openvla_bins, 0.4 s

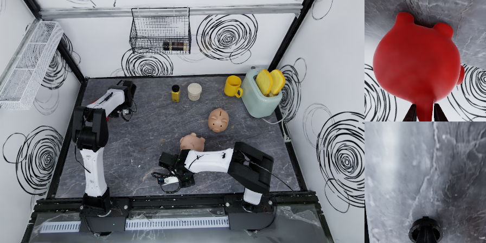R 11 264 887, 0 51 86, -23 -84 50, 1. L -402 -58 975, -82 17 54, 4 97 -23, 21. Camera 915, 0 -51 -86

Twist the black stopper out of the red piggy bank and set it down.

129 128 128 128 130 127 36 128 129 129 127 128 128 99
